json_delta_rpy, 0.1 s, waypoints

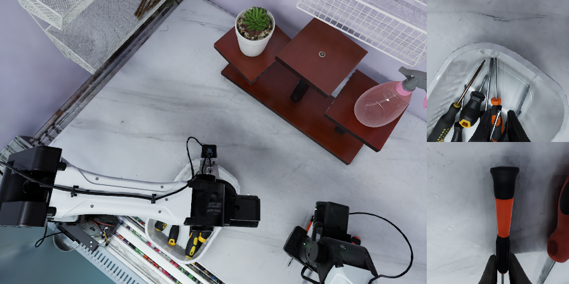R 241 -207 21, 2 1 -100, 1 -100 -1, 12. L 223 58 84, 29 19 -94, 54 -84 -1, 19. Camera 148 -5 759, 26 17 -95, 57 -82 0

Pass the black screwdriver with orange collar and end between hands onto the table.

{"right": {"position": {"x": -7.5, "y": -3.3, "z": -1.3}, "rotation": {"roll": -0.8, "pitch": 1.9, "yaw": -0.5}, "grip": 0.00}, "left": {"position": {"x": -1.1, "y": 0.9, "z": -0.7}, "rotation": {"roll": -0.4, "pitch": 0.2, "yaw": 0.1}, "grip": 0.20}}
